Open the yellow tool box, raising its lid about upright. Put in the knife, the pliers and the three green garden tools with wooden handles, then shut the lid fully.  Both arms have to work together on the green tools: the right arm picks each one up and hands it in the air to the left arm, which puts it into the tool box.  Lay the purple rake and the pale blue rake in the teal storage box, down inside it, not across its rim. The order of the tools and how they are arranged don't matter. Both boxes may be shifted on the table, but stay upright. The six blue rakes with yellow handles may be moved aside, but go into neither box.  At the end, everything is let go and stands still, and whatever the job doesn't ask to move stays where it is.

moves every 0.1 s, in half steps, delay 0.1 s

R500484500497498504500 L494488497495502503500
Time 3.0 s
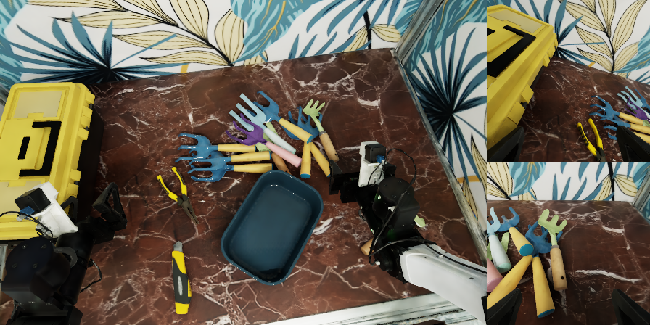C567 R560667323490538592599498512091 L425642296495532595593466516091

R500468500495498505500 L489476492491506505500
R494428501494494513500 L472454486484512514500
R491388507493492521500 L460428482479520521500
R469392506488490527495 L447440474472526526493
R450424497480486529495 L444474466462534529493
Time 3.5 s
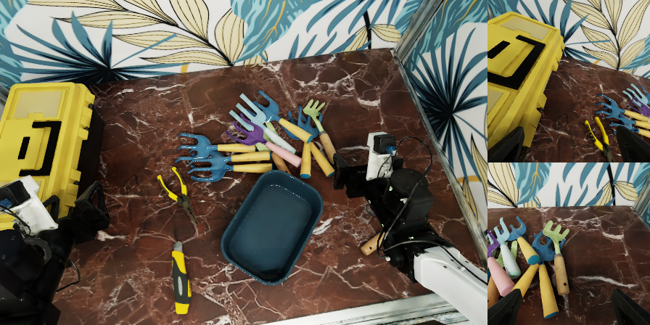C567 R560651325485537592599505514089 L416633295495540592595474517088

R427484486470486528491 L445514458454538528491
R408514481466484527493 L450530457450542527494
R427514486475488523500 L478528467463536519500
R430504494479492523493 L478516467467538520494
R427496500482494526493 L468510467467538522495
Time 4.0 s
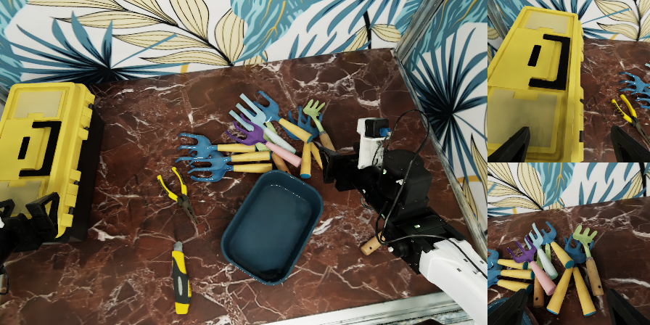C567 R547650323472547584596520520079 L403634290499559580599489509078

R435488501489494521500 L469500475475530517500
R429486502489494523493 L461502472475532519494
R425484503486494524493 L460506466469534520494
R435484505489494521500 L465502475475528517500
R429484504488494525494 L461502472473530518494
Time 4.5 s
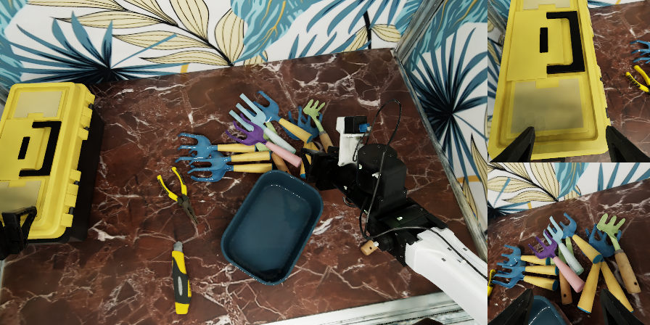C567 R534651322463551577592533522068 L392635286502573568600501495070

R423484501486494526494 L459506464469534520494
R433486503489494521500 L462502470475526517500
R425482503489492523493 L454504467473526518494
R421482503488492527493 L453508461467530520494
R433484503491494523500 L456504470473524516500
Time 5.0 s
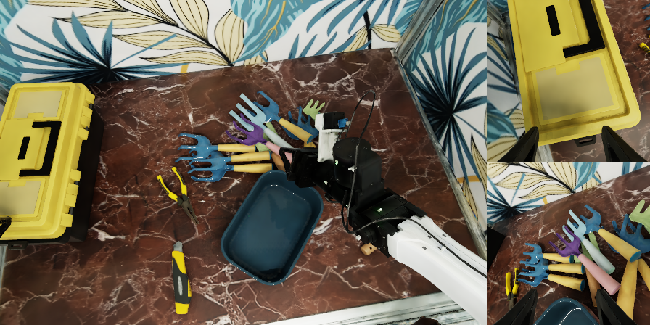C567 R522651322454553571586546522059 L383636282503583556597510480060

R425484502488492525493 L452510465469524520495
R419478505488492527493 L456516457465528521495
R428474508493494523500 L460510466471522516500
R421474503492492525493 L462530466469524518500
R417476502490492527493 L471548464465526519500
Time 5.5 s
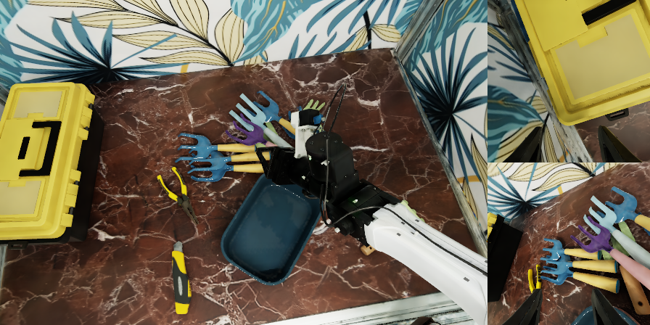C567 R509652321445553564579557521049 L373637279499591542592518465054

R426474506495494523500 L478540471471522516500
R418472507494492527493 L479550475471522518500
R414468506492492529494 L485560478469522520500
R426468508494492525500 L490556482474518514500
R419468505494492527493 L497550493478514511500
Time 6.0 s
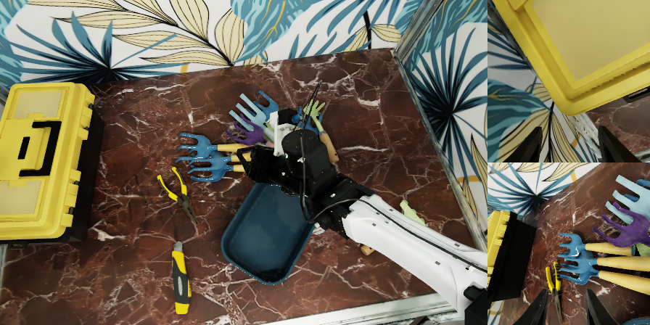C567 R496652321436552557571568518039 L368646274492596527585521452054

R413470504492492529493 L503542505484512510500
R424470505494492525500 L505532505489508507500
R417472504492490527493 L521524507493502503500
R413470502490490531493 L531514510496496499500
R424468505494492527500 L529510508
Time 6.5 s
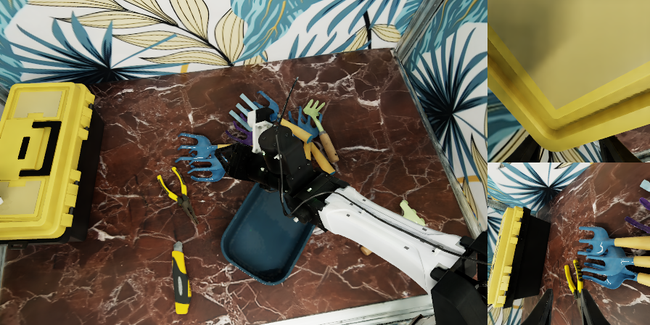C567 R483652321428548550562577515028 L369652275488597521581521446054

R417472500492490527494 L543500510499490496500
R413470500492490529494 L561500509499488492500
R425468503494492525500 L560498506501490492500
R417472498492490527493 L562500507501492490500
R413472498490490529493 L554502504502490488500
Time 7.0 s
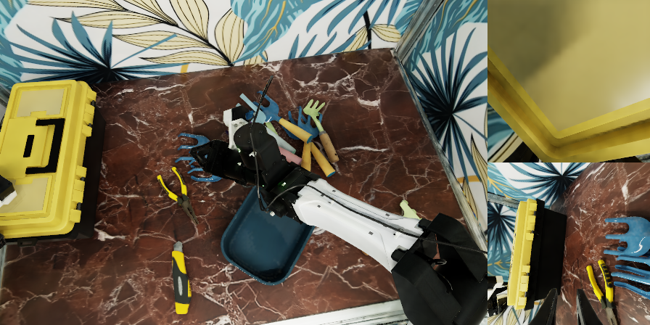C567 R470652321420542543551585511019 L374652278485597519584523451054

R425470502494492525500 L546502502499492490500
R420474497492490527494 L531496496499498490500
R414472496490490529494 L518490490499502490500
R425470502494492527500 L514488490499502490500
R420474497492490527500 L506472485504500486500
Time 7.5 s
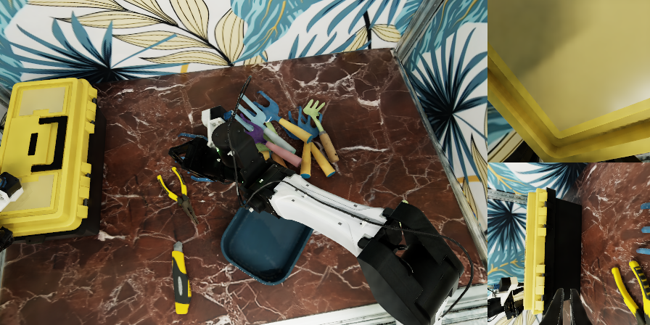C567 R455651321413534536539592506008 L377652279484597519586523454054

R416478494490490529500 L499456482507498481500
R426474498492490525500 L496458483506498483500
R422488491492490525491 L504454488509494479500
R419496489490490525491 L515460492510492471500
R417500490492490525500 L517460494510490469500
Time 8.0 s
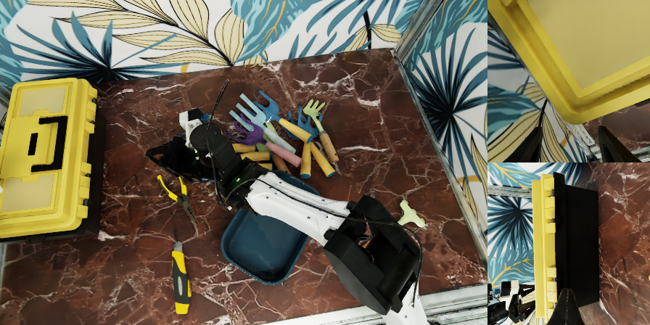C567 R443652321409527531529596500000 L375645277490597524589519458054

R413510486490490525500 L517462494513486465500
R413514484490490525500 L521464495513484463500
R415512486492492525500 L523464497514482462500
R427508488495492523500 L521462507516478458500
R439504487495494522500 L522462517519476454500
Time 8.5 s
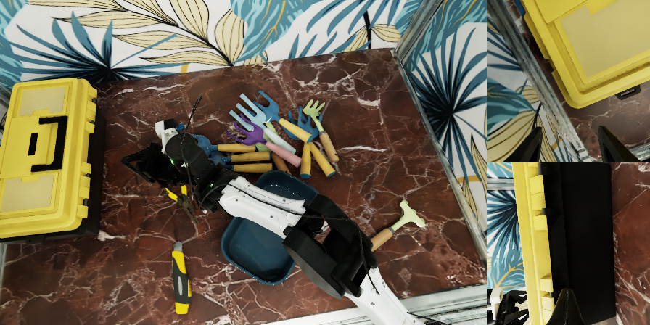C567 R427660319405519524518598493000 L374636277502594534595509470054

R461490492499496518500 L522474533521474448507
R477482495502496514500 L522482546524472447507
R487476494505498511500 L522490558524470445511
R486476496505498509500 L519488565526470447507
R488478496505498509500 L512484572529468450510
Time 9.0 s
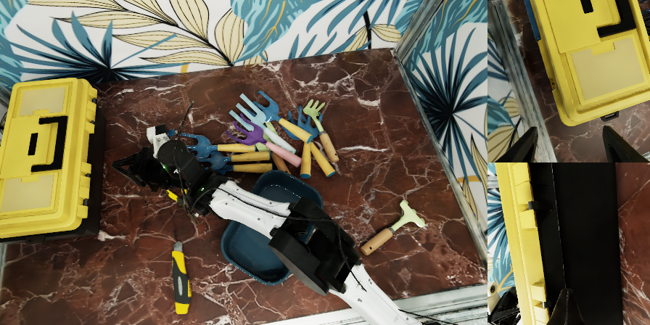C567 R423661318404516523514599491000 L376635284519586547598485487067

R488478496505498509500 L508480574531468452507
R489484494505498507500 L505482576531468452510
R493496493 L508490574529470450507
R495504495 L506494555522480461500
R498508498 L507494553521482463507
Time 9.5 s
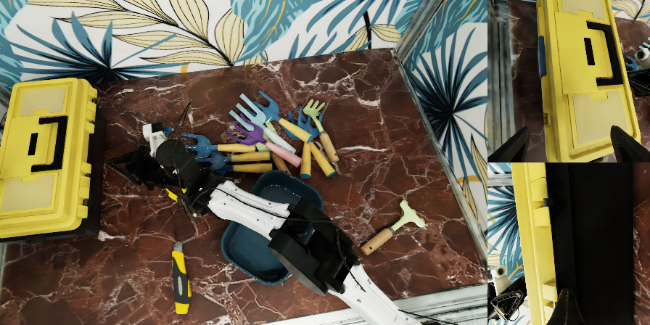C567 R422658318403512523510599493000 L376633295526573563594466501079

R500506502 L505490551521484467507
L507492549519484466500
L507490537516488474500
L507492533516490476505
L510496530515492478505
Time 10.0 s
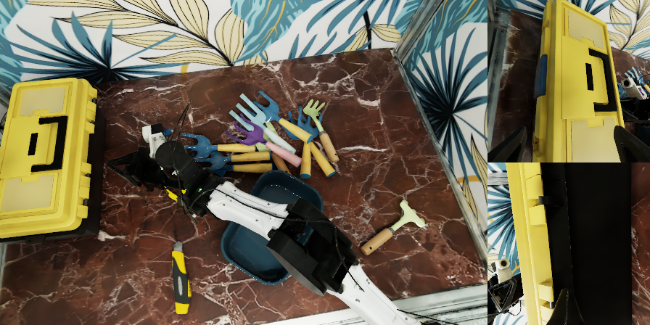C567 R421659318403512522510599493000 L375634302529562573586450509088

L510496528515490478500
L510490528517492478500
L509480523516494484500
L510476518518496488500
L510478514518496488500
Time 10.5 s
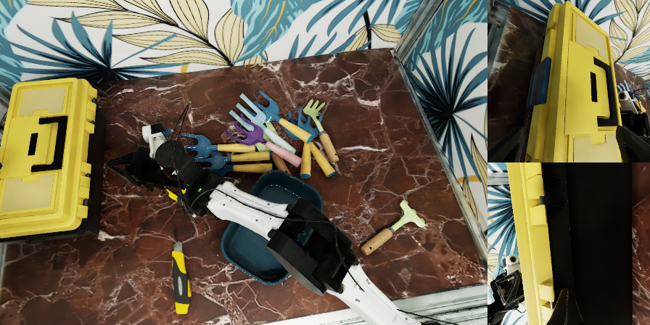C567 R421658318403512522510599493000 L375638305529557577579440514090

L513480508516498490500
L511472508515500496500
L509464507514502500500
L509462505512504502500
L512466502510504501500
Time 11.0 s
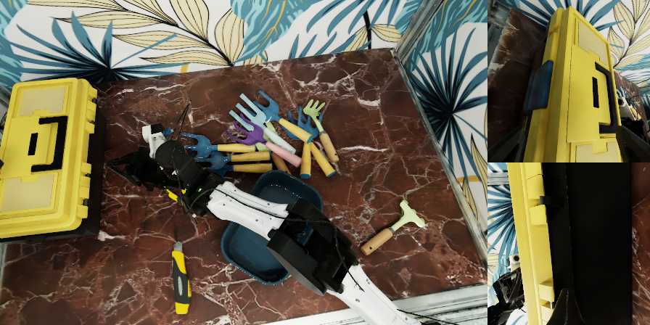C567 R421658318403512522510599493000 L375639306529553580576436514090

L512470502508504499500
L510472501508504501500
L508482501506504501500
L504492501
hold
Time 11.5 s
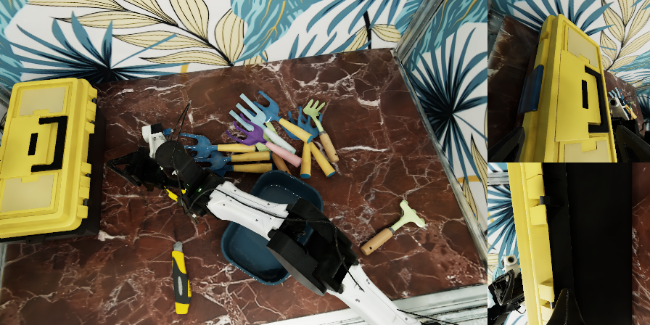C567 R421658318403512522510599493000 L376635306530549581576436511090

hold
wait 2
R498498498 L498508502498500500500
R496498497 L498514502496500497500
R492496497502500502500 L496532499493502495500
R487494494501500504500 L496550499489504492500
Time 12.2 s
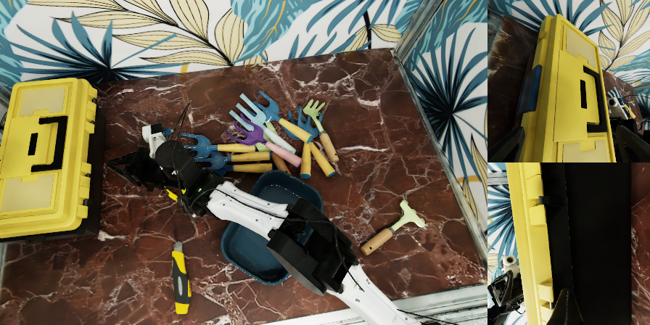C567 R421658318403512522510599493000 L376635306531549582576436510090

R483498494 L494564499486504488500
R481506489501498504500 L492572499484504486500
R482510487 L494566499484504488500
R484510486 L496546499489504490500
R484506486 L496538499491504493500
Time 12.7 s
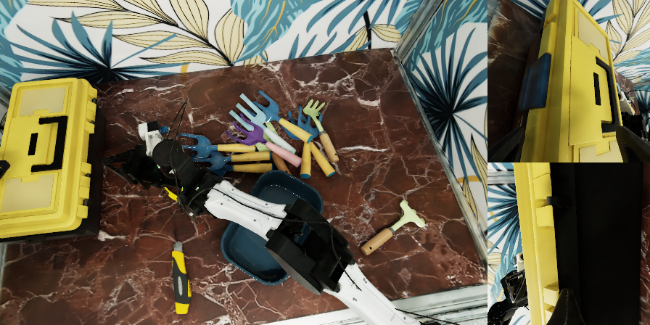C567 R419657318403509522508600495000 L376643307535552578573433512090

R484500486501500504500 L496536497491504493500
R482502485 L496540497489504492500
R484506486 L496538497491502493500
R482504485501500504500 L500534498491502493500
R482502487 L504528499493502493500
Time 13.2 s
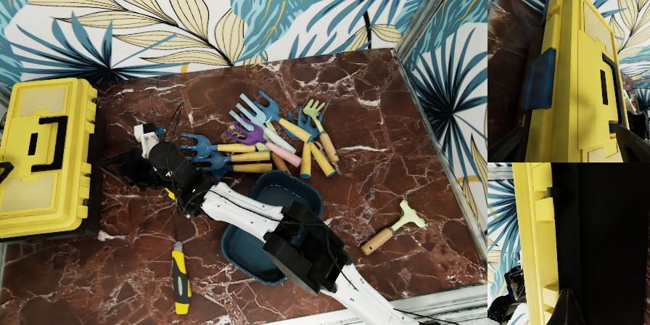C567 R417657317403508521507600496000 L376645307537553576572432512090

R483500490 L504528499493502493500
R485500490 L504528501493502493500
R487502492501502504500 L504528501493502493500
R491506495 L504528501493502493500
R493508495 L502528498493500493500
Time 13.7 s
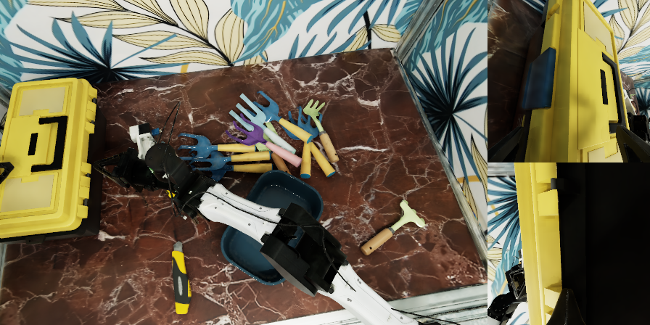C567 R415656316402506520506600497000 L376645307538553576572432512090

R495508495 L502528498493500493500
R495504495 L500528498493500493500
R495502493 L502526498493500493500
R497502495 L502520498495500495500
L502508498
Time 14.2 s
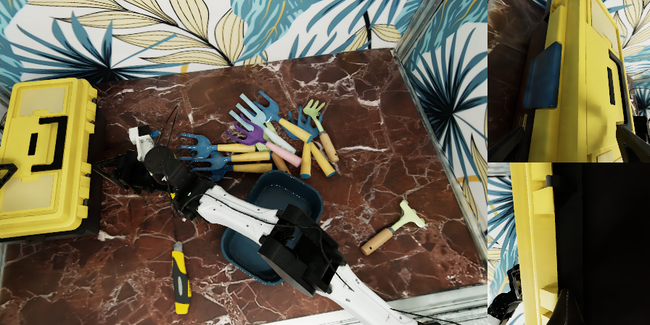C567 R415657315402506521505600497000 L376648307539554575571431513090

hold
R502504502
R502506502
R502508500
R502506500
R502506500
R502506500
R502506500
R502506500
R502504500
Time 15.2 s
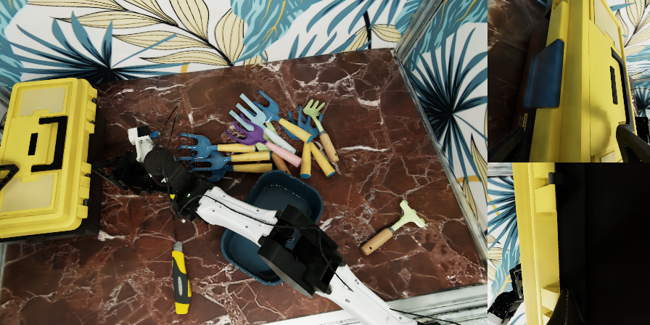C567 R414657315402505521504600497000 L377649307539554574570430514090

hold
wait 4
R498498502 L504498501
R496498501 L510498503500502500500
R492498501502498502500 L521498509500506500500
R488498500 L528494514502508502500
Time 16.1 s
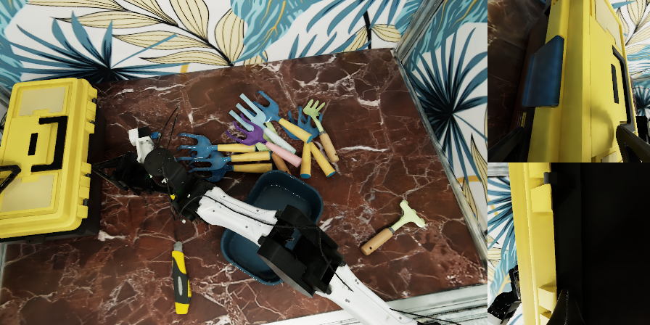C567 R414658315402505521505600497000 L377649307540554574570430514090

R486494500 L532492515502508502500
R488488498503498505500 L534492515500508502500
R490482497 L527482510500504500500
R490482497 L520472503
R491482495 L518456499502500498500
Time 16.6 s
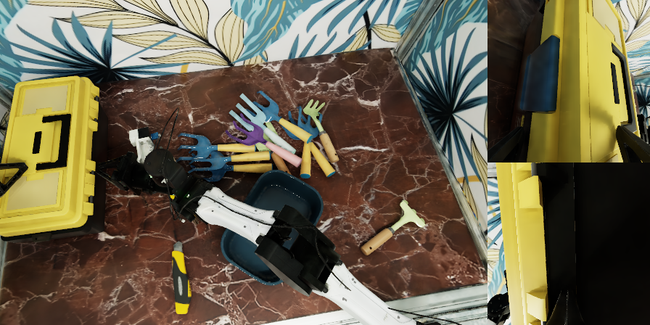C567 R414659316402505522505600497000 L380650309541555573571431512090

R491482495 L521442497
R491482493 L523426497
R491482493 L524410499502500498500
R493484493 L530400500
R493484493 L536396501506502501500
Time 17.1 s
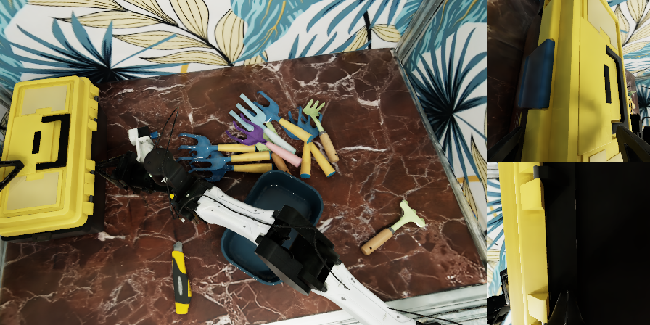C567 R413659316403505522504600497000 L380645308539558572572432516091

R493486491 L544394502507504505500
R495486491 L550390503507504507500
R495488491 L558392504507506511500
R495486491 L562398505506508513500
R495488491 L560412502507508509500
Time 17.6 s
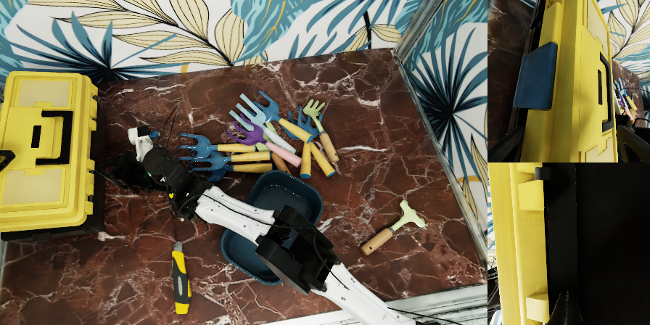C567 R413659317403505522504600497000 L382634309532562571578440517091

R495488491 L556426502505508505500
R495488489 L540452500507506497500
R495488489 L529470498506506489500
R495488489 L517488496507506481500
R495488489 L508500497507506477500
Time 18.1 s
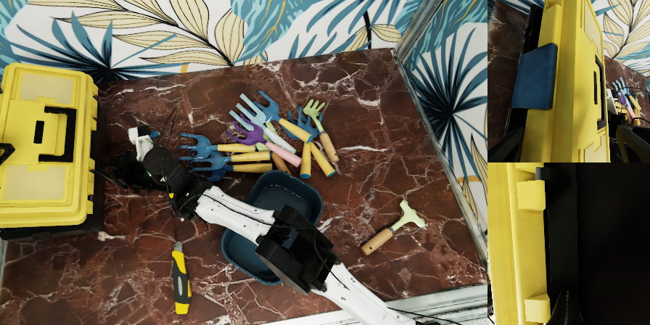C567 R413659317403505522504600497000 L384630309530563571580443517091

R495488489 L503508496508506473500
R495490491 L502512498508506475500
R497492493 L504516503505504478500
R499492496 L499516504504504484500
R501494496 L495514505506502489500
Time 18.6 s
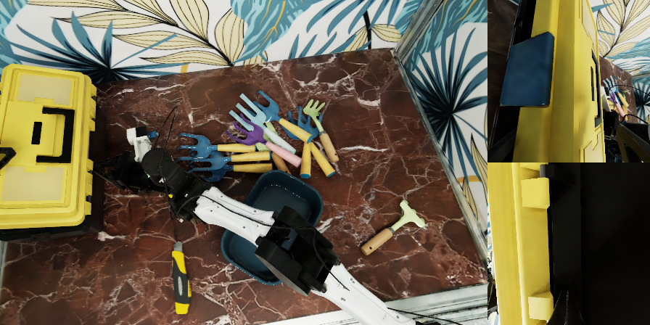C567 R413658316403504522503600498000 L385633308539558572574434513091

L491516505505500491500
L487516504505498495500
L487514504
L489512507
L491510505
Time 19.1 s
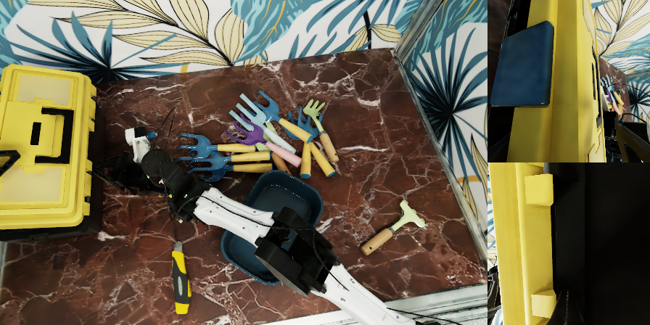C567 R412657315402503521503600498000 L386635308542555572571431511091

L493506503
L493502503
L496502501
L496502501
L496502501
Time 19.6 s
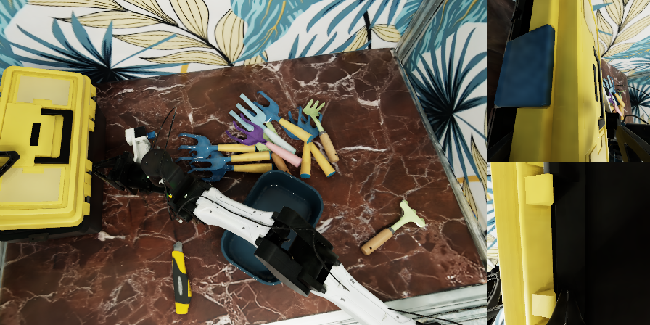C567 R412657315402503521503600498000 L385636308541555573571431512091

hold
hold
R501502504
R501500504
R501500504
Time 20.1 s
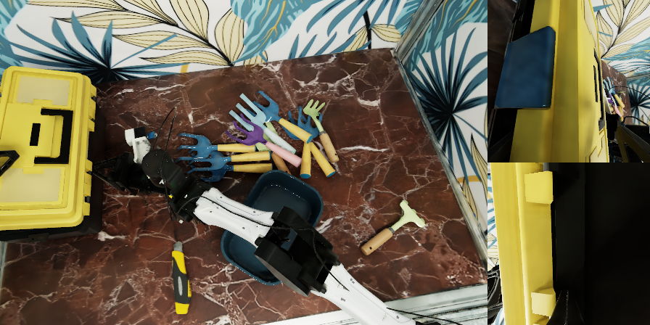C567 R412657315402503520502600499000 L385636309541554573571431512091

R501500504
R501500504
R501500504
R501500504
R501500504
R501500504
R501500504
R501496504
R501494504
R501494504
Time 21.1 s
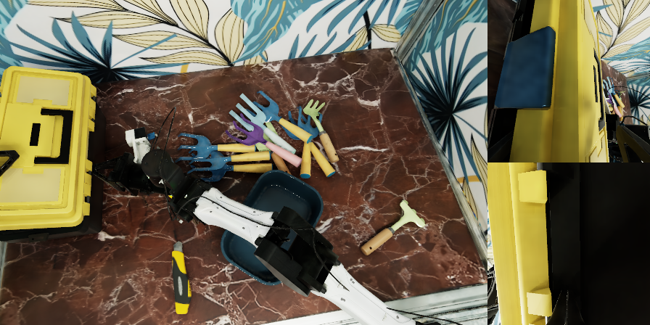C567 R412658315402504520504600498000 L385636309541554573571431512091

R501494504
R501494504
R501494504
R501494504
R502494502 L504494501
R502494502 L508488501500498502500
R500494502 L518470501499496508500
R500498502 L528454502498494514500
R500502502 L542434504497496524500
L550416503497496532500
R497504495 L562398503499498536500
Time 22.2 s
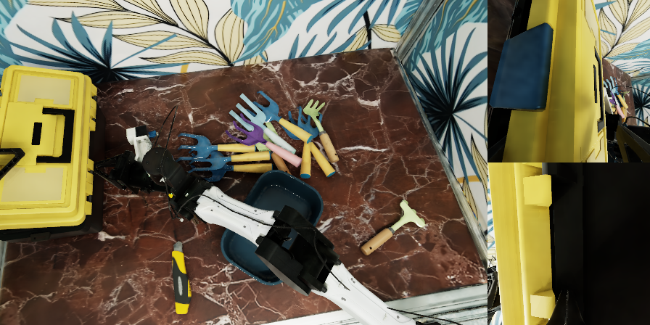C567 R413657316402504521503600498000 L388635309537559572574434515091

R493504489 L570386504502498541500
R490504484 L557402500505498533500
R490506482 L561414499503498533500
R490506482 L565424499501498535500
R490508482 L557432498501498533500
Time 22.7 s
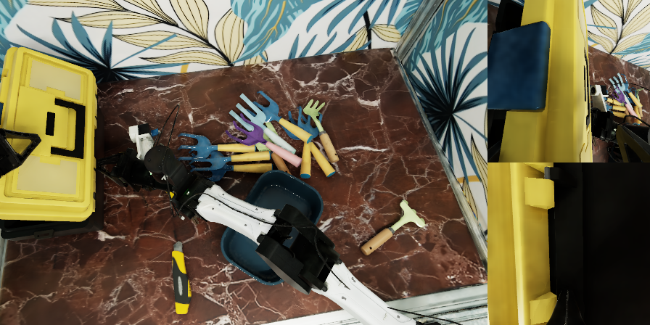C567 R414657318403504523503600498000 L399624312525568569586452516091

R490508482 L569432498503498535500
R490510482500496500500 L571440496503496539500
R490510482 L561446497501496536500
R491512480 L563452497501494538500
R491512480 L555460496501490538500
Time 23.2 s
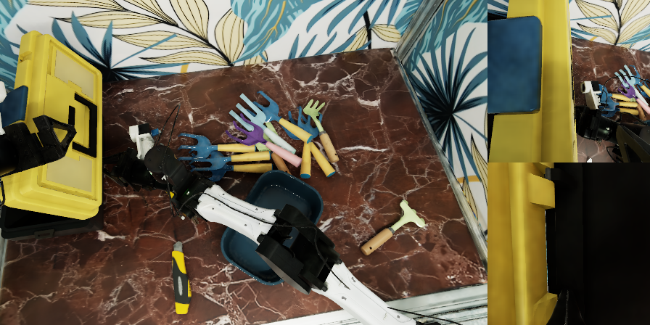C567 R414657318403504523503600498000 L416618314513574566595473512091

R490512482 L545464496503490539500
R491514480 L537468497503490535500
R491514480 L523470497506488531500
R490514482 L516470500506488529500
R492514483 L512472504507488525500
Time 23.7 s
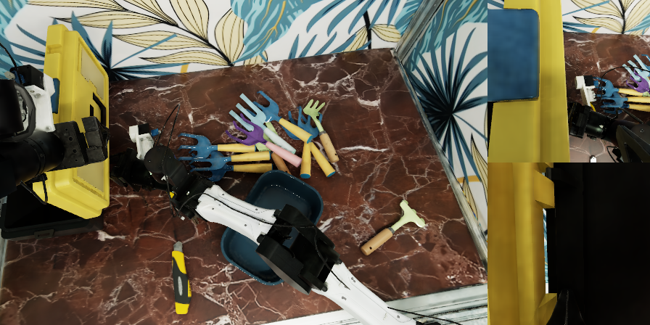C567 R414657318403504523503600498000 L427618314501577563599490511091

R494518487 L507472507507490521500
R495520491496496497500 L501472506510490518500
R499522496 L501472506510490516500
R502524502497500495500 L503472507510492516500
R502524502497500495500 L505474509508492515500
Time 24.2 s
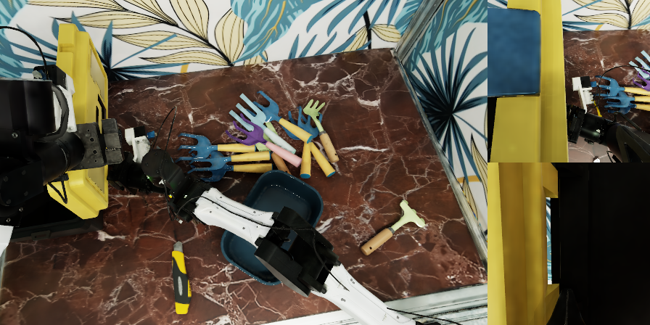C567 R412656315402502521502600499000 L432619314492578563599500512091

R502524502497500495500 L507474509508492515500
R501522504497500495500 L501472508508492511500
R501520504 L497470508511494510500
R501518504 L491468507511494506500
R503516505 L491468507511494506500
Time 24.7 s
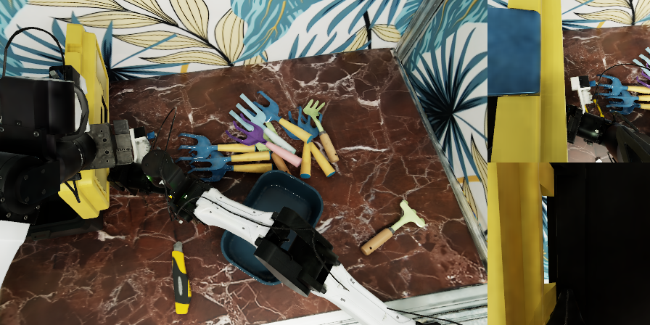C567 R412657315402502521502600499000 L434620314489578562599504512091

R503514505 L491468507511494506500
R503508507 L491468507511494506500
R503506507 L491470507511494506500
R503506507 L491476505510494503500
R503502507 L493484503506496503500
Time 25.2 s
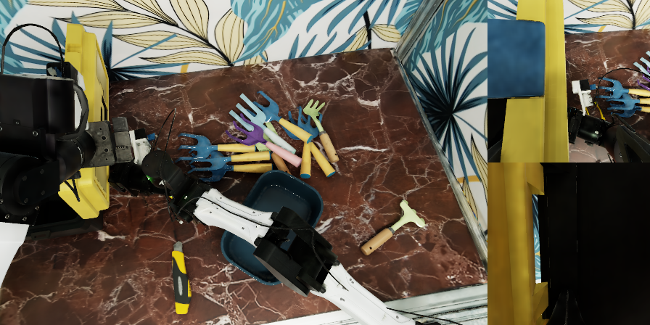C567 R412659315402504520504600498000 L434618315487576563599506513091

R503500507 L494488501
R503500507 L496490499
R503498507 L498496498
R501498504
R501498504
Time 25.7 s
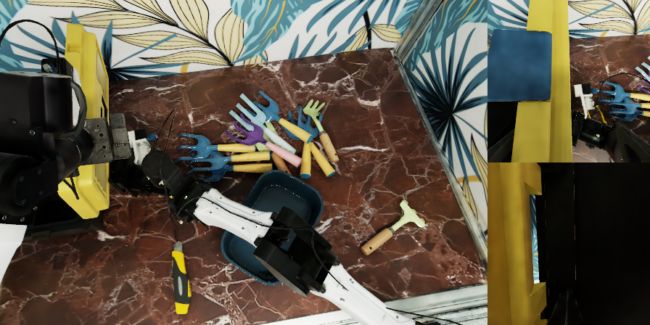C567 R412659315402504520504600498000 L433616315485574565599507515091

R501498504
R501498504
R501498504
hold
L501490496502500498500
L501480492504500499500
L502456486512502498500
L503430478519502497500
R508498499498500498500 L511416463519502495500
R517498496497502495500 L517412452515502494500
R519498495 L516438458507502497500
R529468492498502498500 L516460446496498497500
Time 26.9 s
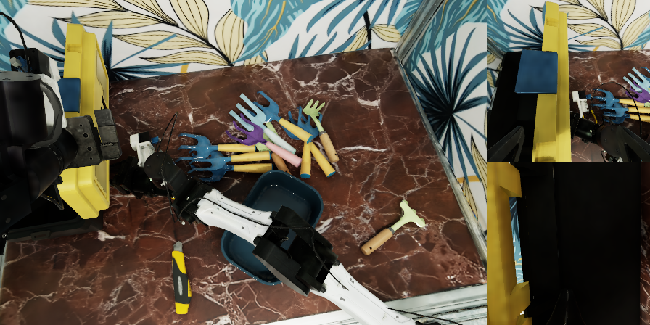C567 R414666314403510520509599494000 L435602310488567573599502514091

R539424495502502500500 L517478434488496500500
R545398494504504503500 L523480424484496500500
R555380494508500501500 L524496415482496497500
R566384491511496495500 L521514408480494497500
R558404492513494494500 L515530421478494497500
